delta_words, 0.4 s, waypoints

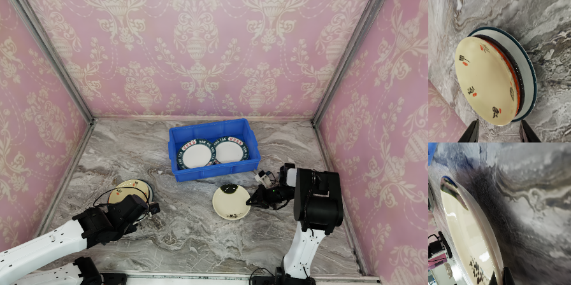R 130 869 391, -77 64 1, 64 77 -5, 5. L -304 786 325, -16 78 61, 25 63 -74, 40. Camera 886, -1 78 62, 100 1 0

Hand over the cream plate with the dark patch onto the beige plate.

R up 25 away 2 tipaway 1 tipright 1 close 5 L right 38 up 30 near 18 tipaway 2 cw 7 tipleft 3 open 1
